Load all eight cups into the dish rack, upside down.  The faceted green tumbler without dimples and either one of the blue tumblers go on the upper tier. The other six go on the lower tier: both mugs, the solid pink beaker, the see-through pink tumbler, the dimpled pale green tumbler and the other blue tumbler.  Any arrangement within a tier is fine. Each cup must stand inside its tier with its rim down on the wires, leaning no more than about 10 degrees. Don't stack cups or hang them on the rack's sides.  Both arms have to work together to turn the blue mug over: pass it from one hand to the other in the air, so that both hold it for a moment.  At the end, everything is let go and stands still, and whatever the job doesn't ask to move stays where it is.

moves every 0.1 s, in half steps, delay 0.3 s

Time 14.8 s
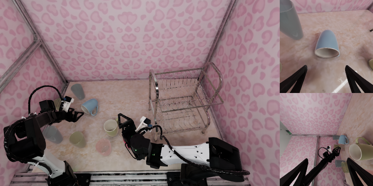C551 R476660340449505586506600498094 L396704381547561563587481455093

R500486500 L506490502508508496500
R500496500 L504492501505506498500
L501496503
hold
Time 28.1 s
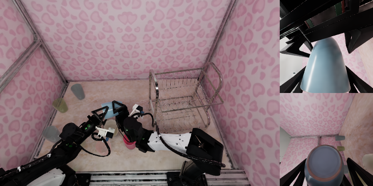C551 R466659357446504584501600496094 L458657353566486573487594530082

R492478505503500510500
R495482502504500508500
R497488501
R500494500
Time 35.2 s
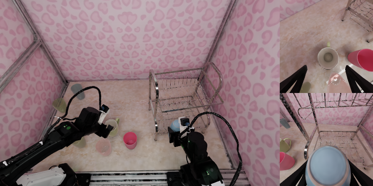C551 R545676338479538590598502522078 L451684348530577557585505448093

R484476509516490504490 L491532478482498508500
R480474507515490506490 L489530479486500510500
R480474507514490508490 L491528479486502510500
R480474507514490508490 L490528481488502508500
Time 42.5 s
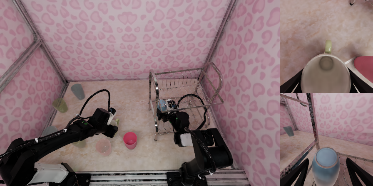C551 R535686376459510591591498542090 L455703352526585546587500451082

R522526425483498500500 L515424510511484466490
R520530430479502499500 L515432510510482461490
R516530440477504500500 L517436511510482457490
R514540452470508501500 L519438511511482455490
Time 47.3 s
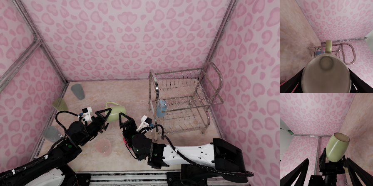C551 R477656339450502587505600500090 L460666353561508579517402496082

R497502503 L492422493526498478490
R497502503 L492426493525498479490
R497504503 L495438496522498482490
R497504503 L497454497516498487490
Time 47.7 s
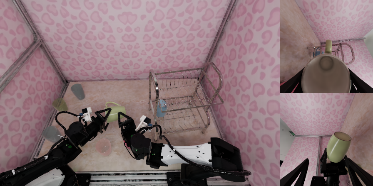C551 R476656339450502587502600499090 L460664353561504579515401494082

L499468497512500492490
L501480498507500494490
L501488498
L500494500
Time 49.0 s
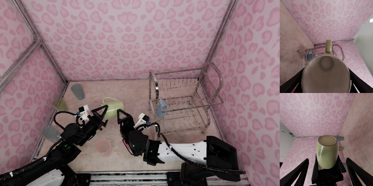C551 R474656347452502588501600498090 L459656353560492580507401485082

R472490524500492504500
R478494524501494503500
R481498516499494502500
R484498515499494502500
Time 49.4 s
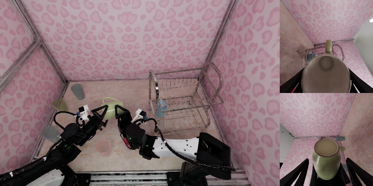C551 R470657351450502587499600498090 L459656353560492580507401485082

R486498514
R486500514
R486502514
R488500510
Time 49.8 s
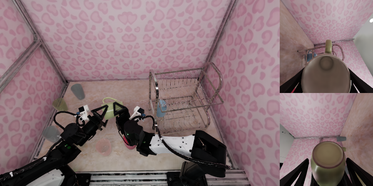C551 R468656354450502586499600497090 L459656353560492580507401485082

R492498505
R495498502
R496498500
hold
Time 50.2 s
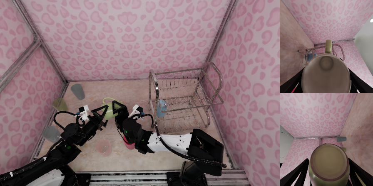C551 R467656356449502586499600497090 L459657353560493580507401486082

hold
hold
hold
hold
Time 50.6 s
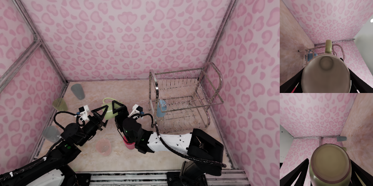C551 R466656356448502586499600497090 L459657353560493580507401486082

hold
R500500500500500500460
R500500500500500500460
R502496501502500501460
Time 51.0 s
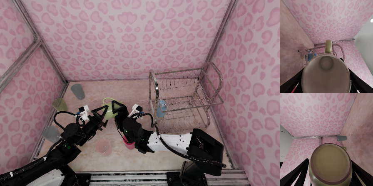C551 R466656356448502585499600497090 L459657353560493580507401486082

R502496501502500501460
R502496501502500501460
R502496501
R502496501
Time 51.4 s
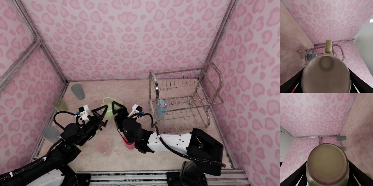C551 R466657356447502585499600497079 L459656353559492580507401485082

R502496501
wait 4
L500502500500500500514
L500502500500500500512
L500502500500500500511
L502512501
L500514500
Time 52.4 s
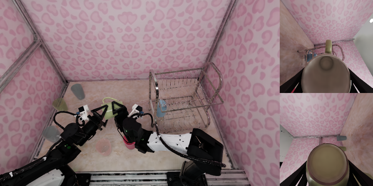C551 R466657356447502585499600497079 L459655353559491580506402484092

L500514500
L500512500
L500512500
L500512500
L500512500
R506500483498502495490 L489514483
R512502468497502490490 L476514467
R530506447494504481490 L463518450
R549510433494506470490 L458520441496502505500
R551514449494508470490 L471526457493502508500
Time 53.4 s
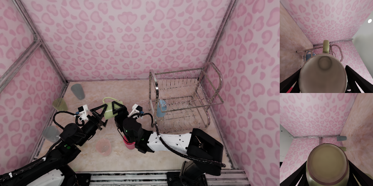C551 R466657355447502585499600497078 L457655351559490580506402483093

R561526457495510462490 L493544474492504522500
R566534456495510457490 L516564487488506536500
R569530447497508456490 L525578490485508546500
R579518449501506458490 L529566485491512548500
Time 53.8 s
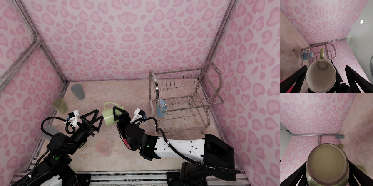C551 R470655346447506584506600497078 L451650342559482579501403477093

R588518458503508458490 L529552485497514548500
R589524467503510458490 L529538485500514545500
R593528475504510455490 L534538483500518545500
R596532478506508451490 L536544484501518548500
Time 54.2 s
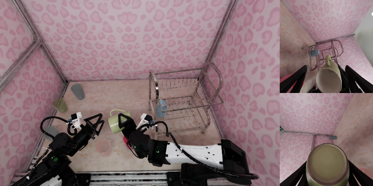C551 R481657337450515585524597497078 L454657340563496577518404480093

R592532483505508453490 L532544484500518545500
R596534489506508451490 L530544483502518546500
R598536494506508451490 L529540481502520546500
R598540496506508451490 L529538481502520546500
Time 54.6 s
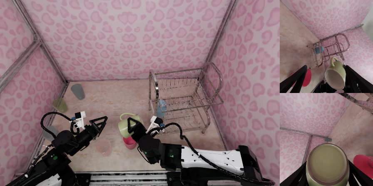C551 R492658333453519586537593499078 L458660339568505573531408477093

R602540502504510450490 L529540481502520546500
R604540507504512448490 L526542482502520546500
R607542510503512448490 L522544481501520543500
R607544510500510449490 L520542480503520544500
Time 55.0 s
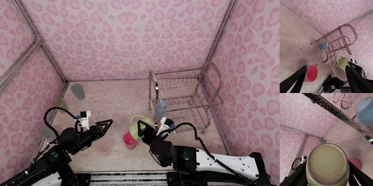C551 R506660331458523588553585503078 L462663337571517568547416472093

R603546509497508450490 L520542480503522544500
R596546506495506451490 L520540480503522544500
R588552505494504448490 L519542479502522546500
R583554506492504448490 L519544477503524548500
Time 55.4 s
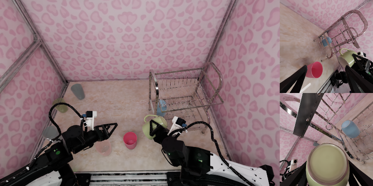C551 R521661334468526591564577501078 L466667336573526563557425467093

R566548501492500454490 L514540480503520544500
R559544503492500454490 L511544481503520548500
R558542505492500454490 L512548479504522553500
R562538511492502454490 L511552481504524557500
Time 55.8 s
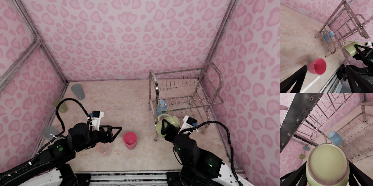C551 R539666337484531594579561493078 L470671333573539556566438458093

R566534512493504455490 L510550480506526558500
R559526514495502456490 L505554481507526560500
R552518515497498456490 L501556479507528562500
R552504520503498458490 L497556480507528562500
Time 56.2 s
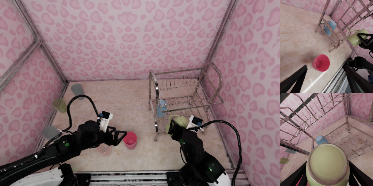C551 R552672340501536593589542483078 L475676331569554549573454449093

R550490521506498462490 L493552480506526558500
R533480519509494471490 L487544482505520549500
R523476517509492476490 L485540484505518543500
R517476517510492480490 L484536485502516539500
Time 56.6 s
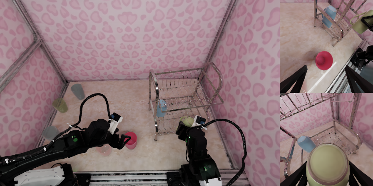C551 R565678341517539590594520473078 L479681329561567543573474437093

R520482516507496481490 L484534485501514537500
R518482513508498486490 L483530487501514532500
R510482512508496490490 L481528489500510528500
R508480512507496492490 L481526489500510528500
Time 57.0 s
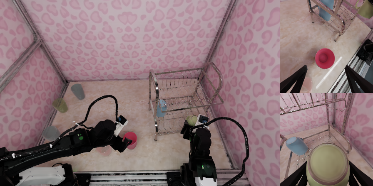C551 R570677342522537590596510473078 L479684328555573540571485431093

R507480509507496492490 L483524487500508528500
R510482508507498492490 L485524488500510528500
R512482509507498492490 L483526487500510528500
R512482509507500492490 L481526489500508528500
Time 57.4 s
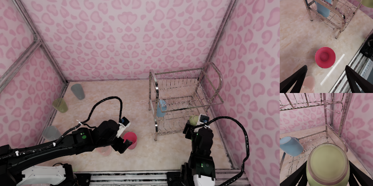C551 R573677343525535590596504472078 L480685328551576539568491428093

R505480508508498495490 L480524490500506523500
R499482508509496499490 L480520490499504521500
R497482507508496501490 L479518492497502518500
R497482507508498501490 L479518492496502518500
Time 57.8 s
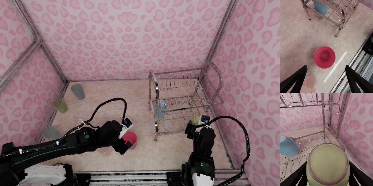C551 R576677343528534590596499471078 L481687327548579538566496425093

R495482507508498501490 L479518492496502516500
R495482507507498503490 L481516493497502514500
R498484506507498503490 L483512494498502512500
R496488505506498502490 L489508496497500507500
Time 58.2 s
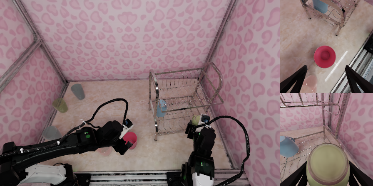C551 R576677343528534590596498471078 L480687327546580538565498424093

R497490503 L494504498
R499494502
R500496500
hold
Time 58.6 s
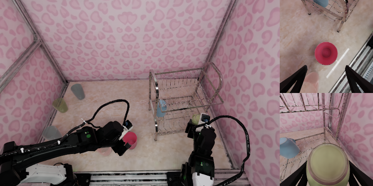C551 R576676344527532591596499472078 L478689326542583536565501424093

hold
R501504513503498499490 L504502501
R504510529507494498490 L506504502
R505520544510492497490 L507512503501500496500
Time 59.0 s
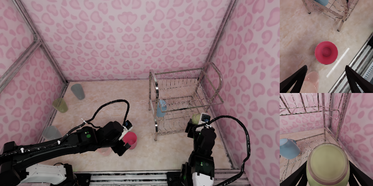C551 R576675344527531591596500471078 L478689326542583536565501424093

R504528553512488496490 L509516504
R502520556517488494490 L511524504502500494500
R502504558522488491490 L509536505
R500490562527488491490 L509544505
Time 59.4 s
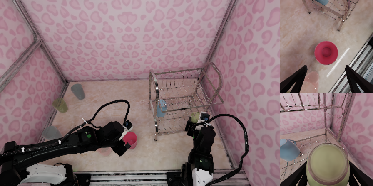C551 R576679348525530592597501474078 L478689326542583536565501424093

R500480562528490489490 L511542506
R501480560528492489490 L515538510
R502484558526492488490 L517534513
R500496558522494491490 L519532518
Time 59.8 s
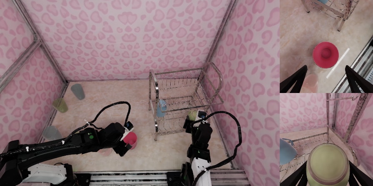C551 R577687357520529593598502478078 L479693326542583536565501424093

R502502558521496491490 L519532518
R503496567521496491490 L519530518
R504484574520498493490 L514528518
R506480564515500493490 L511524515
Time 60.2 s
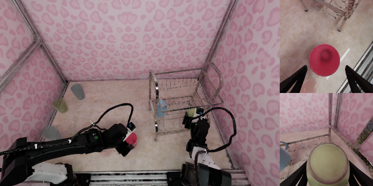C551 R578693368517527595598502482079 L482698328542583537565501424093

R503484559510502495490 L510520512
R504486551508504496490 L509518510
R505486549505504498490 L508518507
R508486541505504498490 L506516507498500499500
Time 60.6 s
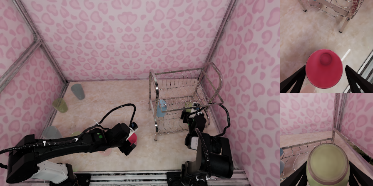C551 R578694378515521597599500485079 L484700330542583537565501424093

R508488531505504498490 L504514506
R505494526505504498490 L504512506
R503496520503504497490 L506506507
R501498520 L506504507
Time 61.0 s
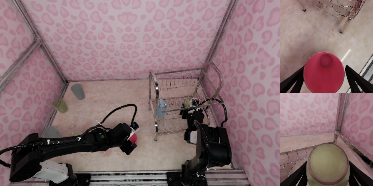C551 R578694385515519597599500485079 L485703331541583537565502424093

R502502518 L507502509
R502506518 L507502509
R503510516 L507504509
R503510510 L508502507
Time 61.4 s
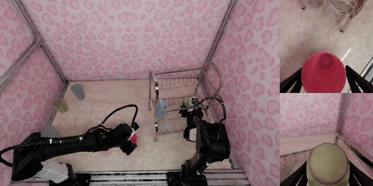C551 R578694388515517597599500485079 L485704331540584537565502424093

R502510505 L508500507
R502510501 L506500507
R502510501 L506500507
R502512501 L506498507
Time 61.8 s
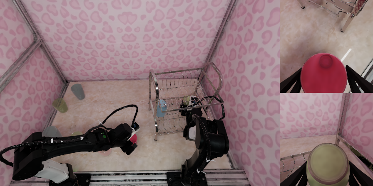C551 R578693390515516598599499484079 L485704331540584537565502424093

R502510501 L505500504
R502510501
R502510501
R502510501 L499504497
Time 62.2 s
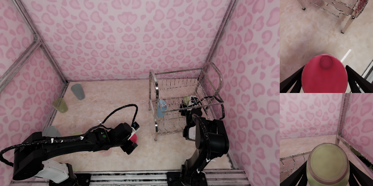C551 R578693390516516597599499484079 L486704332541583537565502424093

R502510501 L496504499
R501510498 L496504499
R501510498 L496504499
R501510498 L496504499
